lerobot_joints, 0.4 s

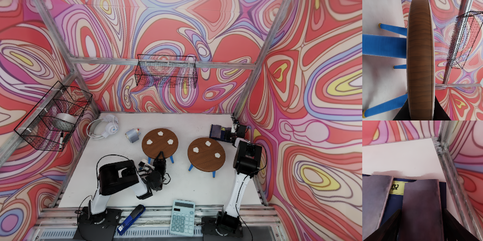R joints -14 133 87 4 -11 -6, 581 -429 31, 76 -2 -65, -5 -100 -3, 68. L joints -63 119 35 86 -63 -88, 313 38 125, 100 3 0, 0 0 100, 20. Camera -117 -80 915, 67 2 -74, 7 -100 4
{"right_j1.pos": -14.2, "right_j2.pos": 132.9, "right_j3.pos": 87.3, "right_j4.pos": 4.2, "right_j5.pos": -10.5, "right_j6.pos": -6.4, "right_grip.pos": 73, "left_j1.pos": -62.8, "left_j2.pos": 118.8, "left_j3.pos": 34.7, "left_j4.pos": 86.0, "left_j5.pos": -63.4, "left_j6.pos": -88.3, "left_grip.pos": 22}

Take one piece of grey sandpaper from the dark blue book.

{"right_j1.pos": -14.1, "right_j2.pos": 130.9, "right_j3.pos": 88.2, "right_j4.pos": 4.9, "right_j5.pos": -10.6, "right_j6.pos": -6.7, "right_grip.pos": 61, "left_j1.pos": -62.8, "left_j2.pos": 118.8, "left_j3.pos": 34.7, "left_j4.pos": 86.0, "left_j5.pos": -63.4, "left_j6.pos": -88.3, "left_grip.pos": 0}
